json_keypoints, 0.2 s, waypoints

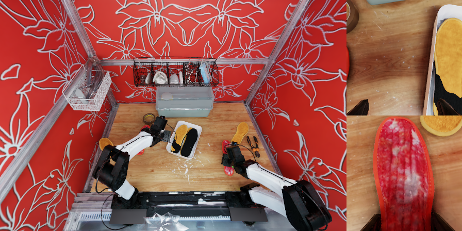R 230 -281 14, 55 -12 -83, -22 -98 0, 59. L 363 147 101, 55 -12 -83, -21 -98 1, 80. Camera -133 76 886, 64 0 -77, -1 -100 0
{"right": {"points": [164.2, -266.7, 113.0, 239.0, -242.8, 14.1, 221.8, -319.7, 13.8]}, "left": {"points": [297.0, 161.6, 200.2, 352.0, 97.7, 101.2, 373.0, 195.5, 100.3]}}

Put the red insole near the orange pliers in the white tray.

{"right": {"points": [157.4, -267.3, 116.9, 223.2, -248.1, 13.0, 209.7, -312.4, 13.4]}, "left": {"points": [276.8, 271.8, 197.8, 333.4, 215.8, 95.0, 343.8, 315.3, 95.2]}}
